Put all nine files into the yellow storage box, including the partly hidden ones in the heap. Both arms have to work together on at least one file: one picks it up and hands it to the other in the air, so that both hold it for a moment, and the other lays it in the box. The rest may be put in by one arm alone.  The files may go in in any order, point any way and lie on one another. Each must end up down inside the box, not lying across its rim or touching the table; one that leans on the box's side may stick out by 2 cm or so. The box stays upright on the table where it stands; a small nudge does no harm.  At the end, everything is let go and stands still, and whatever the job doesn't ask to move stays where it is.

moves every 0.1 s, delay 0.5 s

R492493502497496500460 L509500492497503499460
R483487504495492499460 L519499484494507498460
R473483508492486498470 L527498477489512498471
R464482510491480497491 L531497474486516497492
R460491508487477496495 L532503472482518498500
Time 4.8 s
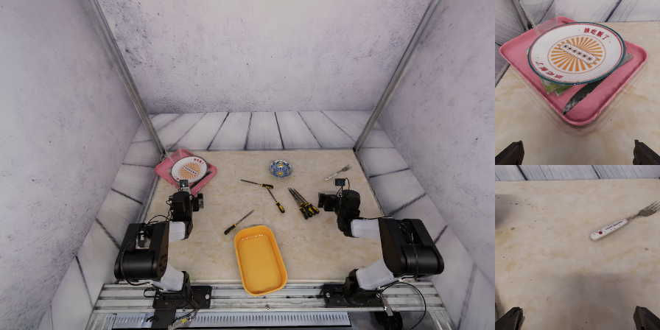C549 R597707381500552586600502499086 L432703376480542588598512517086

R458499504484476495500 L533506471480520499500
R457504501483475494500 L534504472479522500500
R457510500482474493500 L534502471480522501500
R458512498481474492500 L534501470480522502500
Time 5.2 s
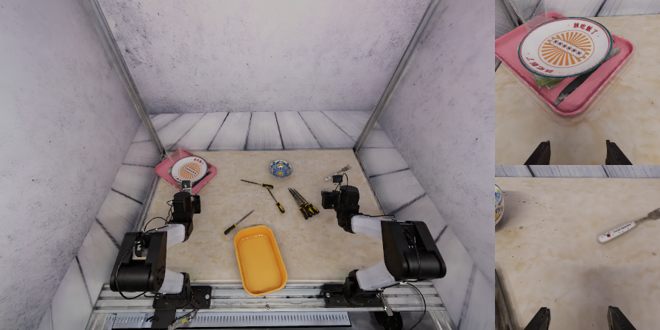C549 R593704384495556583600501505041 L437702373486547587599511510040

R458511499482475492500 L534502469480522502500
R458508498483475491500 L532501468480522503500
R459508497484475490500 L531500468481522504500
R460508497485475489500 L531499467481522505500
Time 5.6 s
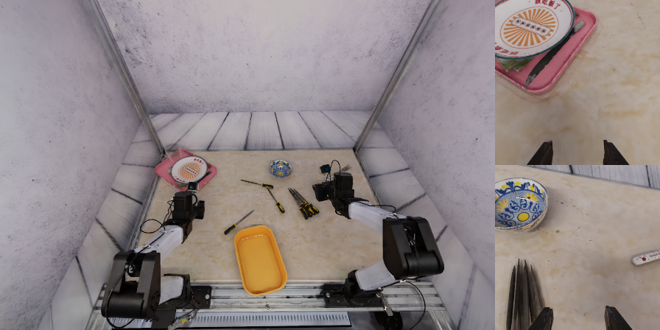C549 R581700389481565574596497527038 L445702365502561579599509490039

R461509497485475489500 L530499467481522506500
R462509496485475488500 L529501467481522507500
R462509495486475487500 L528504467481521509500
R463510494486475486500 L527505466482521510500
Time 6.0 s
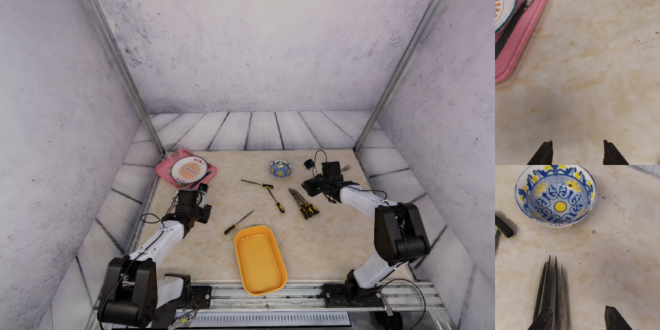C549 R568700393471576558587495549038 L455702358516575564595506469039

R464511493487475485500 L526505467482521510500
R466512494488476484500 L523506469484519511500
R470514493488477483500 L521507472485518511500
R482513490490483487500 L513506478489513509500
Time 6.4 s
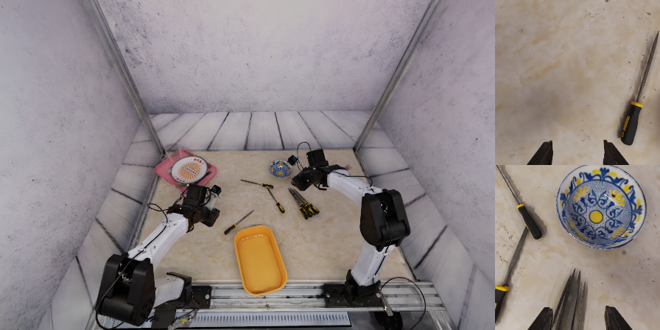C549 R555700398469585543572492569038 L465700350524585547585504448039

R487515489491485488500 L505508487493507507500
R491515489491487488500 L501509493497503504500
R488513495493488489500 L501509497498501503500
R487514494494489490500 L501510497
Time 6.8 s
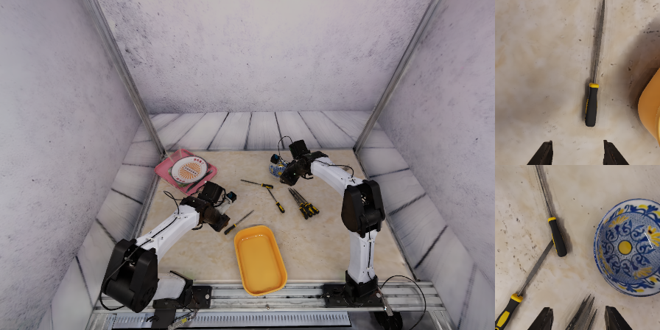C549 R540700401471591530552489585038 L475702342525593527571501430039

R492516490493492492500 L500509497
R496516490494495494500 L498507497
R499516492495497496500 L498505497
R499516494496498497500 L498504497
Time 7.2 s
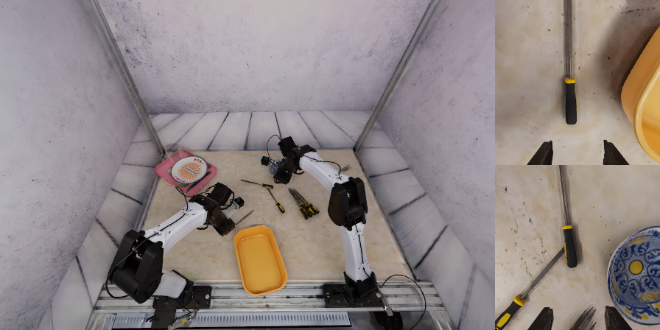C549 R534702402477595522538488592038 L479704339522596519565500424039

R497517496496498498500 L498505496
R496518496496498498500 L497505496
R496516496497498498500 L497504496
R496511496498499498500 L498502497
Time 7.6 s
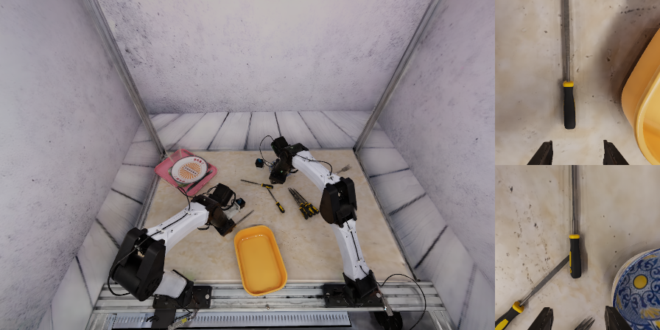C549 R530704402480596519531488594038 L479706339522596519565500424039

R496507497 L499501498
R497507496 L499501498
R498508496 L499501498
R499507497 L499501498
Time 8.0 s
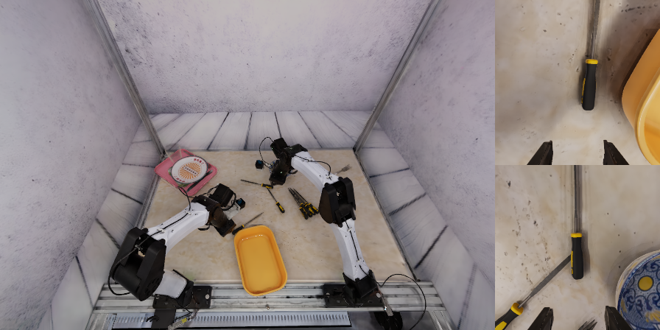C549 R530707402482597517531489595038 L479706339522596518564500424039

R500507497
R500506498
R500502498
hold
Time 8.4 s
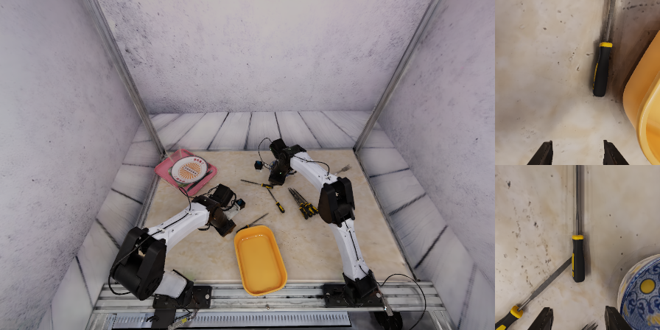C549 R529707402482597517530489595038 L479707338521596518565500424039

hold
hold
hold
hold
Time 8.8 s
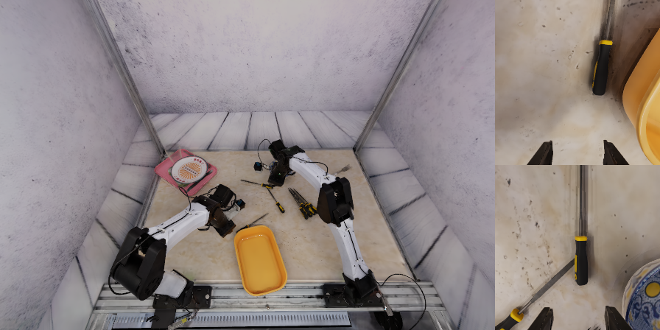C549 R529709402483597516530490595038 L479707338521596518565500424039

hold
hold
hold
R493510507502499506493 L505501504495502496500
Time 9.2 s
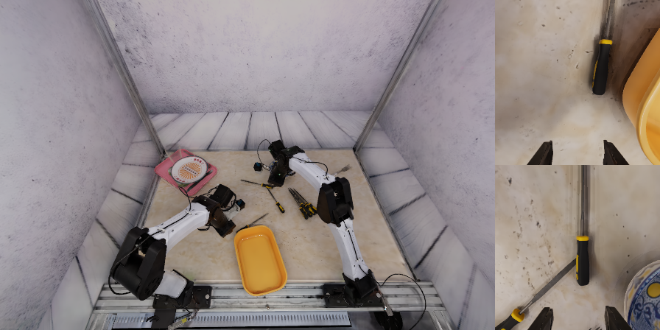C549 R529709401483597515530490595038 L479707338521596518565500424039

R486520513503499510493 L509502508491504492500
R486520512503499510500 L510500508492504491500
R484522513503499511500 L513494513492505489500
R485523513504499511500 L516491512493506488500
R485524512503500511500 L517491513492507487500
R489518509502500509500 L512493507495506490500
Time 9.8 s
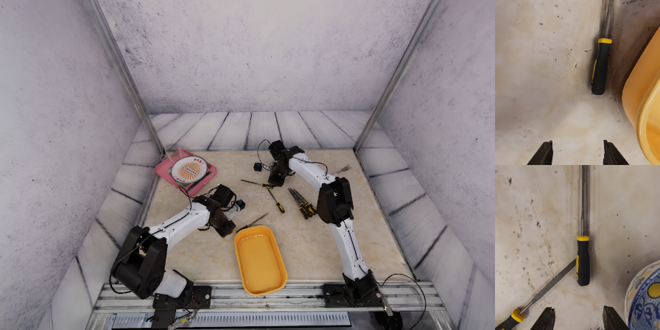C549 R529710402482597516530490595034 L479708338521597514565497424039

R490515509502500507500 L512493505494506490500
R491512508502501506500 L513493506493506490500
R492513507501501505500 L513493510492506489500
R494514505500501504500 L511493509493505490500
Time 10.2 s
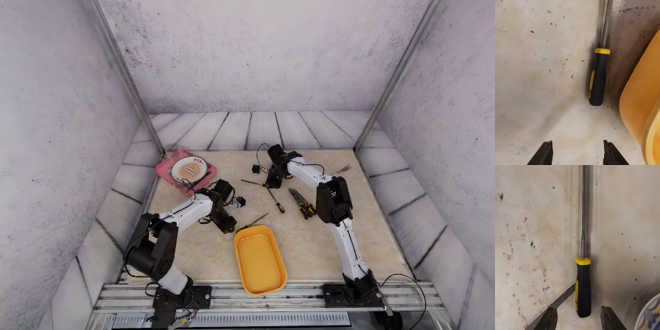C549 R525717404475595518529490595032 L481709341528596504563485424039

R496512503499501503500 L510492505493505490500
R497508502499501503500 L511492504493505490500
R498504502499501503500 L511493506492505490500
R498502503500501503500 L511493506492505490500
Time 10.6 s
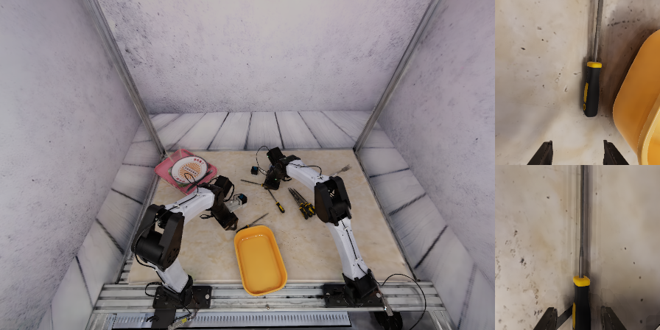C549 R522721406471594520529489595032 L483710343535594496559475423039

R498502503500501503500 L509493504494504492500
R498502503500501503500 L507492501496503493500
R498502502500501503500 L505491500498502494500
R498502501 L504491501499502495500
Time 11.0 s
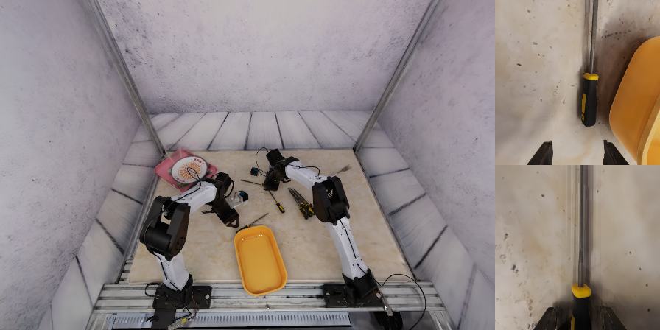C549 R522723406471594519529489595032 L485710346540591487555465424039

R499502499 L503492502500501496500
R500503498 L503492503500501496500
R501503498 L502494502500501497500
L502496501
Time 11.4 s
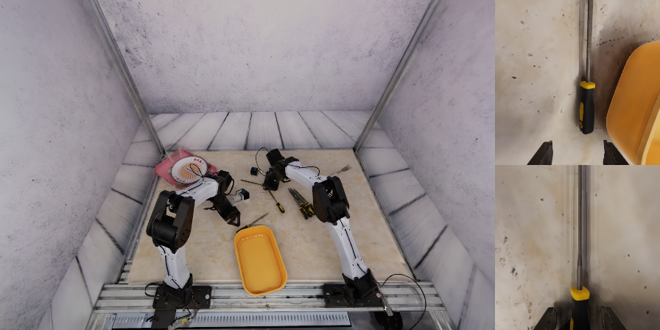C549 R521723407469593520529489595032 L487710347543588481551459425039

hold
hold
hold
R502501499
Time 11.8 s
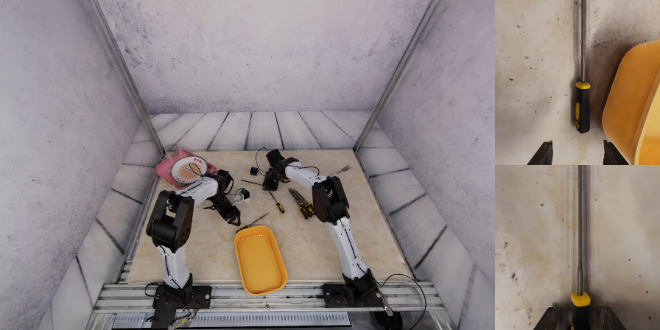C549 R520724407468593520530490595032 L487709347545587481550457424039

R502501499
hold
R502500499499500499469 L505510498500500500492
R501501499499500499469 L510520496500500500492
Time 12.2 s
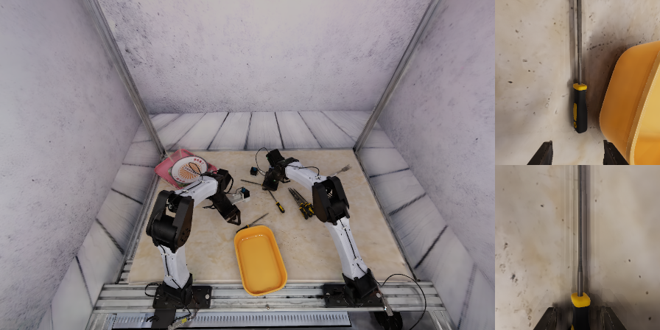C549 R520724407468592520530490595032 L488708347547586480548456424039

R505491497499500499487 L513527494500499500495
R508482495499500499488 L514532490
R511473492499500499488 L512527493
R514465491 L510520497
R515459492 L508514500
R510458497503500501490 L506511499
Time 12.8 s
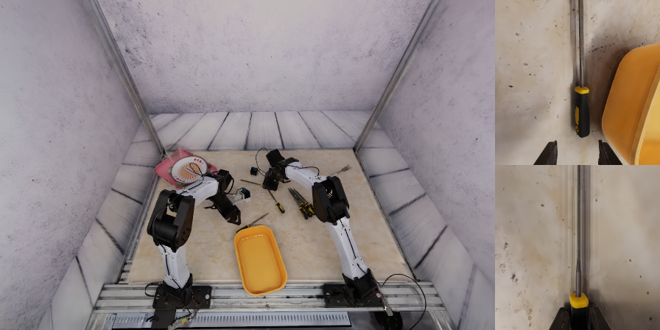C549 R520724407468592520530490595014 L489710347547586480548457424031

R506457501505499502490 L504508498
R503459502505499502490 L502507497
R502462502505499502490 L501506497
R502462503505499502490 L501506496
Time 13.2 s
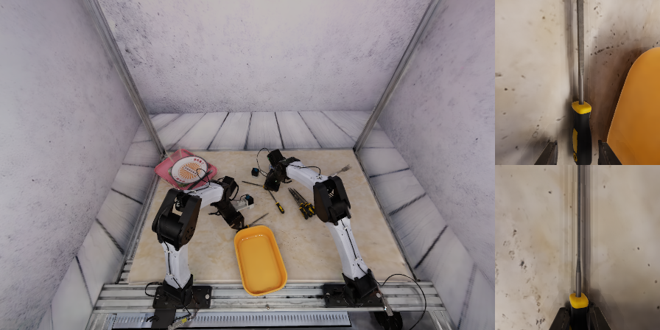C549 R523723404470594516530494595014 L492718345546586479548456424030

R501459506507499503490 L500505495
R500456507508499503490 L500504496
R500454509508499504490 L500504496
R499456509508499504490 L498504497
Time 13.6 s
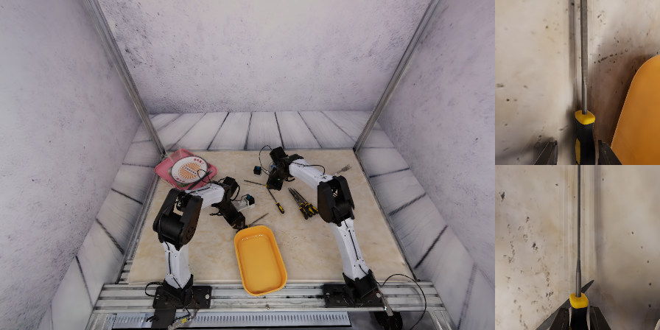C549 R525719402471594514531495595014 L493719346547586481548457423030

R499460509508499503490 L498504497
R499463508508499503490 L497504497
R498465508508499503490 L497504497
R498464509508499503490 L497504497
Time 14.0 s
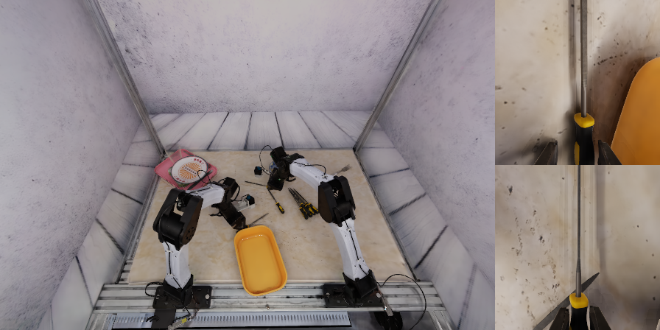C549 R526718401471595513531496595014 L493719345548586481549456424030

R498465509508499503490 L497504497
R498468509507499503490 L497504497
R499478506505499502490 L497504497
R500493503 L497504497
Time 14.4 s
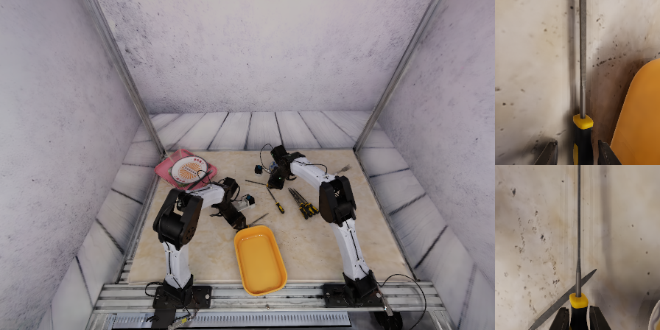C549 R527716401471595513531496595014 L494719345549585481549456425030

R501505499 L497504497
R501509498 L497504497
R500509498 L497504497
R500508499 L497504497
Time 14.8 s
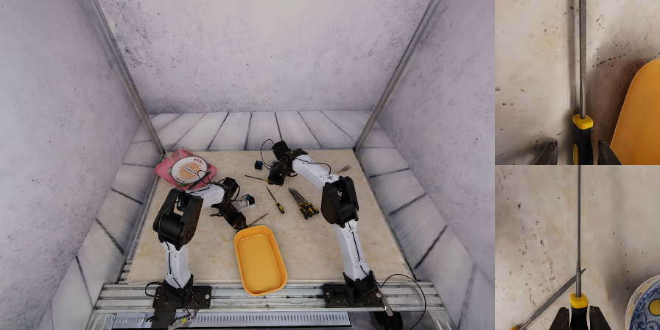C549 R526707403469593519530491595014 L494719345549585481549456425030

R500508499 L497504497
R500508499 L497504497
R500508499 L497504497
R500508499 L497504497
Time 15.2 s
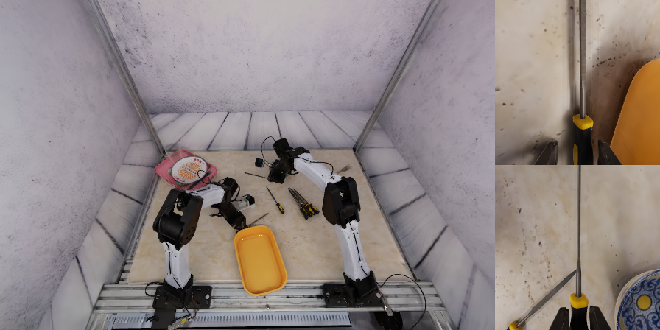C549 R526705403468593520530490595014 L494719345549585481549456425030

R500508499 L497504497
R500507499 L497504497500501502470
R500506499 L497504497500501502470
R500504500 L495504500501501503486
L495504501502501503487
L496503501502501503487
L489491504502501503490
L482478507502501503490
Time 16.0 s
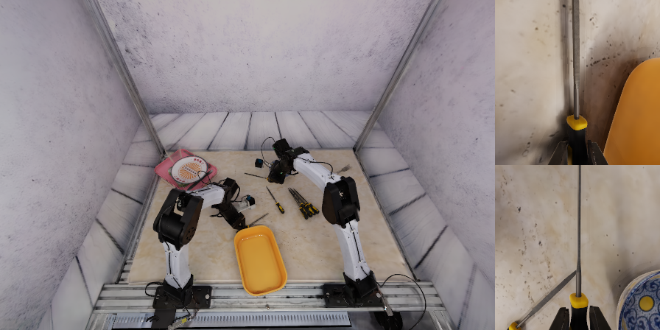C549 R526706403468593519530490595014 L494719344550584479548453426014

L477460510503497504490
L474443512504493504490
L482429512507486503490
L492422510509481502490
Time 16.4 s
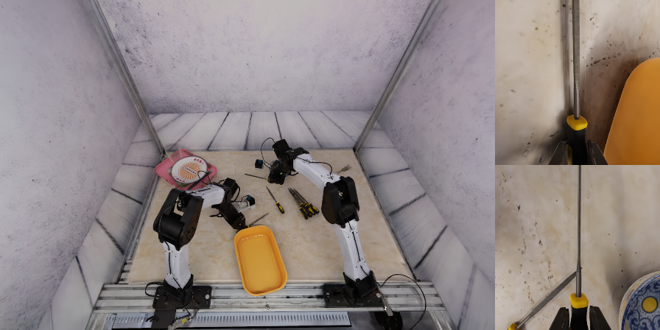C549 R526707403469593519530491595014 L494719344550584479548454426014

L500425500507477503490
L505430494506474504490
L514444482505474504490
L519455475505474504490
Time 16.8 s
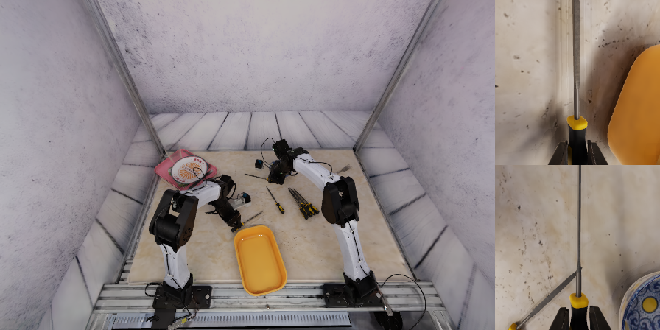C549 R526707403469593519530491595014 L488713346544588482553458427014

L516467479504477502490
L515479476503476503490
L516486475503475503490
L515487479504477502490
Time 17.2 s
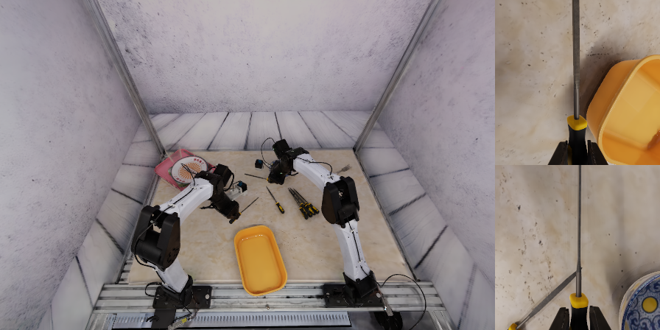C549 R526707403469593519530491595014 L488694346541591498569468435014

L519484479506476501490
L520483481507474501490
L517485484506476501490
L518486481506475501490
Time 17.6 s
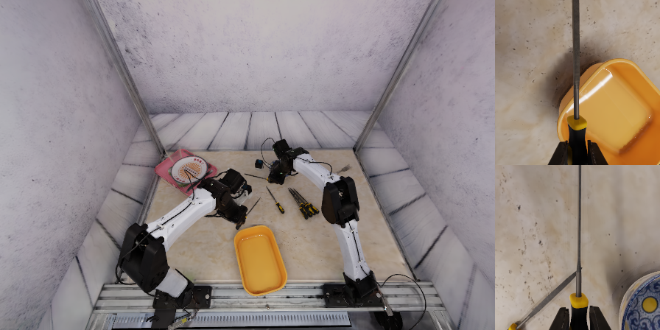C549 R526707403469593519530491595014 L495688336534594507581475447014

L518485480506473501490
L516485483505475501490
L520485481504475501490
L520486480504473502490
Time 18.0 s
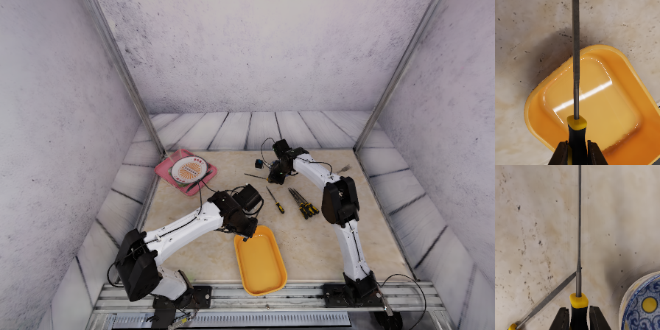C549 R526707403469593519530491595014 L502688325524596514590483460014

L516486483504476502490
L517491479503476503490
L516495479503474504490
L513497483503476503490
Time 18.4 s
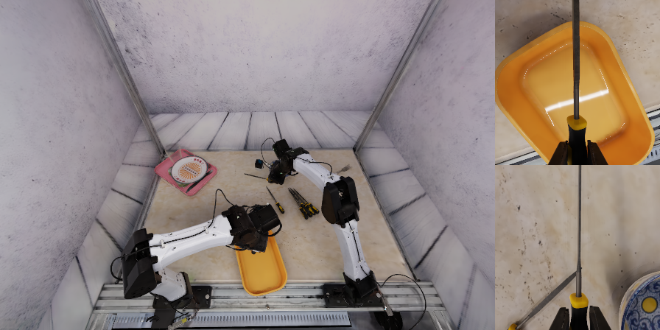C549 R526707403469593519530491595014 L509688315516596521596490475014

L510508484502476504490
L505516489501475504490
L504515494502477503490
L503521497502484501490
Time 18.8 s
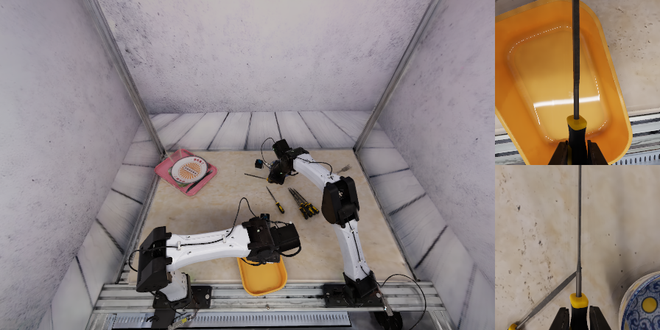C549 R526707403469593519530491595014 L516688307507596526600495492014

L503524499502490499490
L503528502502493498490
L503521503501495498490
L506518503501497497490
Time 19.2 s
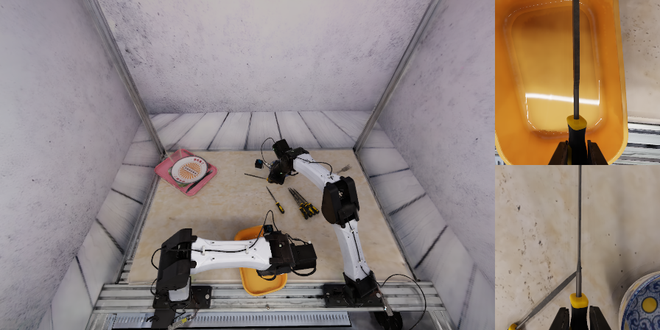C549 R526707403469593519530491595014 L520695301494596526599503512014

L507514503502498496490
L506515503501498497490
L504515503501498498490
L504510503
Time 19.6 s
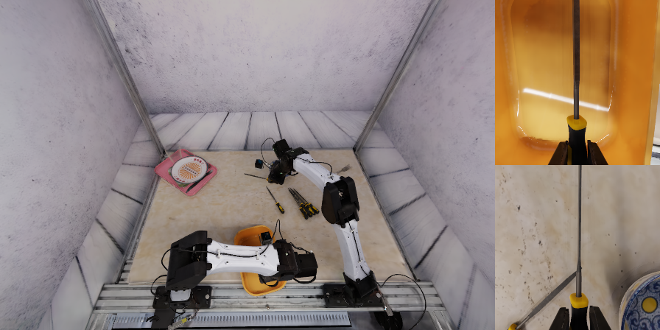C549 R526707403469593519530491595014 L520705300488596526597506521014

L504507503
L504504503
L503505503
L502505503
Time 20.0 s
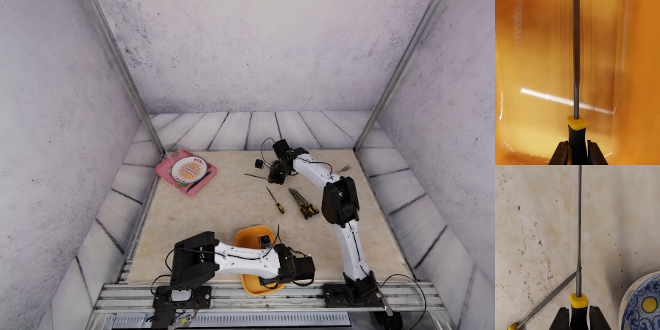C549 R526707403469593519530491595014 L520712300489596526597505523014

L501505503
L502504503
L502501503
L501499503
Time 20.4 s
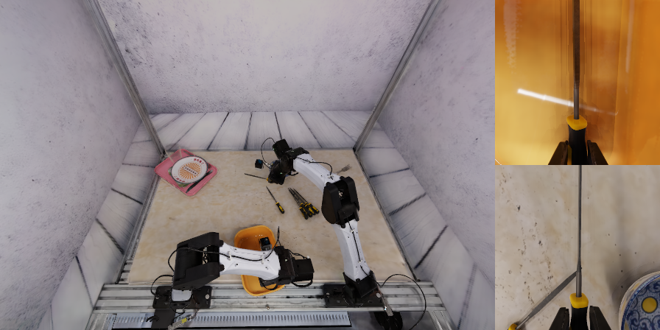C549 R526707403469593519530491595014 L521716300491596526597503523014

L501499503
L501499503
L501499503
L502499503
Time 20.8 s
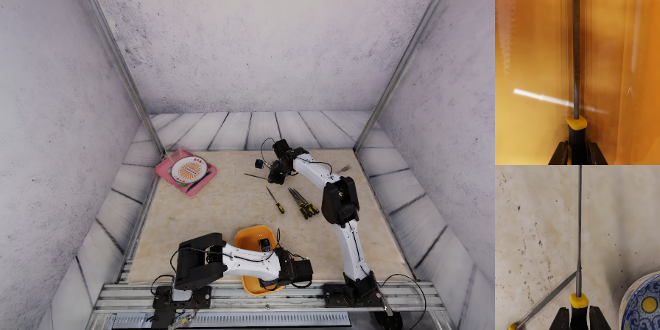C549 R526707403469593519530491595014 L521718300491596526597503523014

L502499503
L502499502
L502499501
L502499501
L502499501
L502499501
L502499501
L501499501
hold
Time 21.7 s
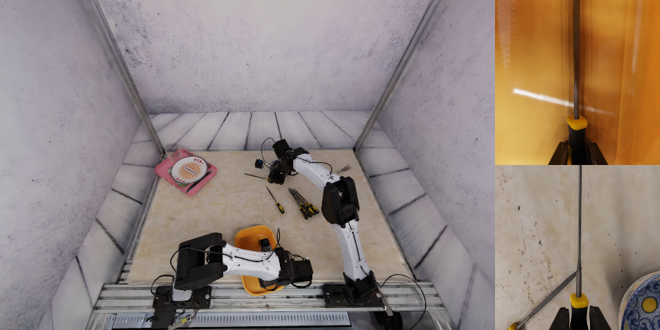C549 R526707403469593519530491595014 L521718300491596527597503523014

hold
L501499500500501500515
L501499500500501500515
L501499500500501500513
L500497499
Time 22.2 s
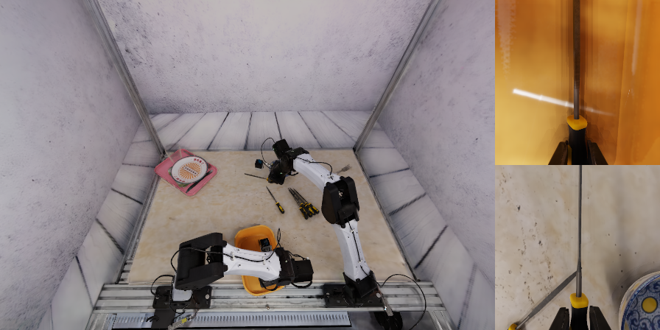C549 R526707403469593519530491595014 L521718300490596527597503524014

L500497499
L500497499
L499482499
L499467499
L498469499
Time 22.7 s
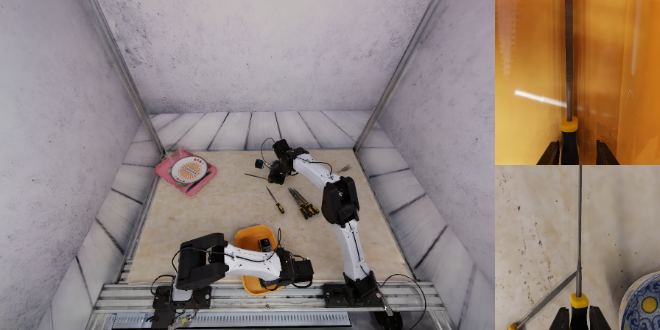C549 R526707403469593519530491595014 L521719300490596528597503524028

L495462499
L491458499
L490451499500501502500
L491460499
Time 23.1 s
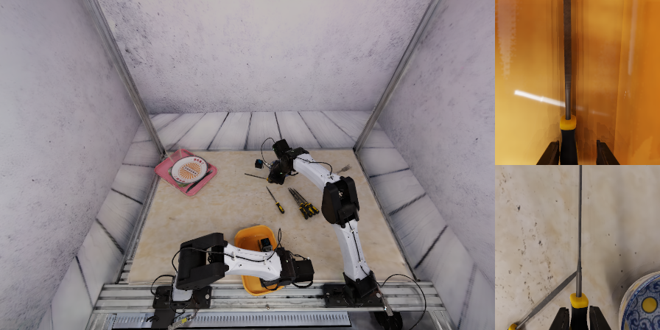C549 R526707403469593519530491595014 L522717300490596528597503524028

L480464505501503502500
L471467511501505504500
L466463516502506504500
L472470514502505503500
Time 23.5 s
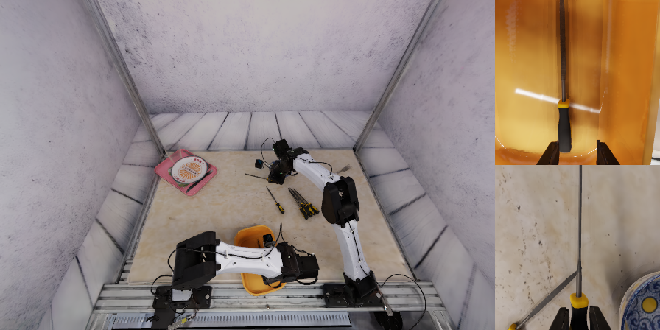C549 R526707403469593519530491595014 L524707301492596528597501524028

R500491500 L469476516502505502500
R500481500 L466481519502506502500
R500473499 L459483524503506503500
R502481495 L465487519502506503500
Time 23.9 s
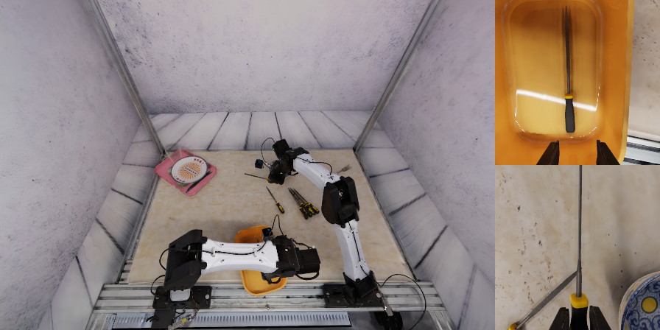C549 R526707403469593519530491595014 L521697302493596529598501522028

R503480491496502499490 L466491518502507503500
R504478488494504498490 L464495520502508503500
R503466488495505499490 L459495524502508503500
R502473489496505499490 L470494519503507501500
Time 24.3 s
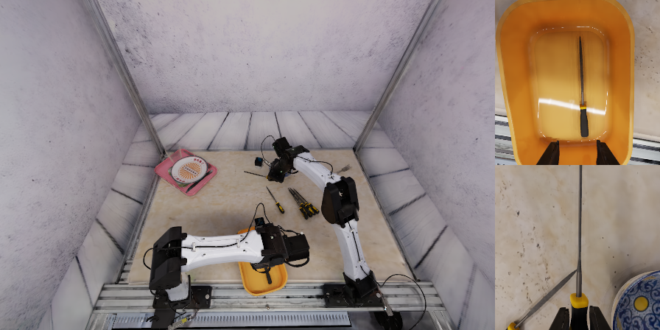C549 R525703405467592521530489595014 L513689308494595531598500519028

R501480477494507498490 L473494520503508500500
R500487467492510497490 L471497521503509500500
R499480461492512497490 L465497525503509501500
R498472466496510498490 L473496519503508500500
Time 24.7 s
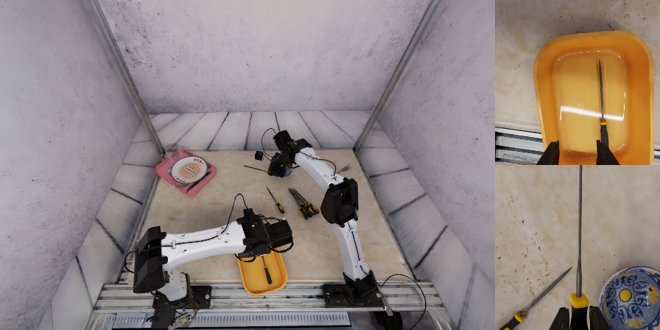C549 R525693406467591523531488594014 L503686315493594532599502515028

R496467464500510500490 L476495518503509499500
R498474459501512500490 L474497520503510500500
R498481453501513499490 L468498525503509500500
R495482466503511500490 L477498518502509499500
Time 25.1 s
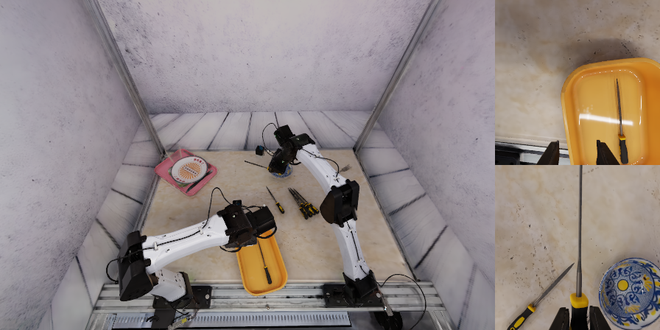C549 R526688402468592521537492592014 L492684322493594534599503512028

R492482470505512501490 L480498517502511498500
R494486470504513502490 L479498519502511497500
R495489462503515501490 L473497524502511497500
R495486470504512501490 L481497518502510497500
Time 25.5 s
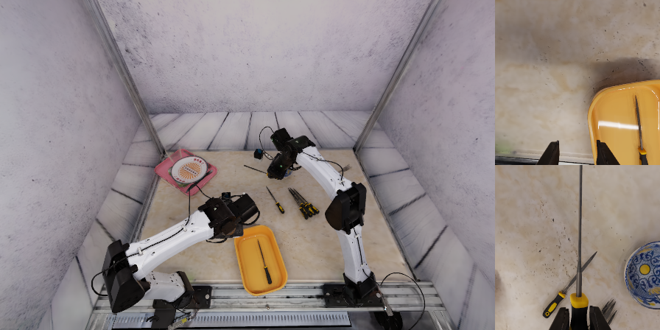C549 R525684390472594519545496589014 L482682329493593537600504508028

R494484470505513502490 L484497518503512497500
R496486468505514502490 L483497520503513497500
R497490460503515501490 L475496525504511496500
R497488469503512501490 L484496520504510496500
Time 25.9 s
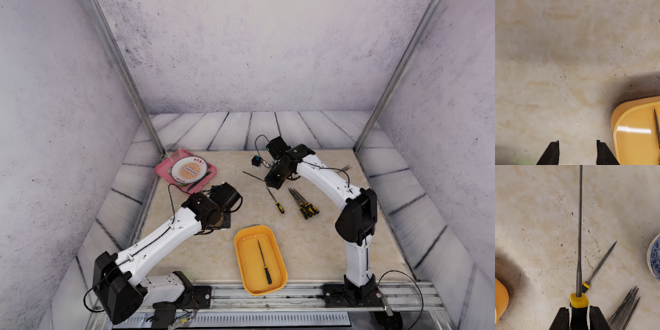C549 R522683378474594520552496585014 L471681335494592538600505505028

R497488470504513502490 L490495519505511496500
R499490469504515502490 L492495520505512496500
R500493460503516501490 L487494524505510496500
R499490469504513501490 L492494521505508497500
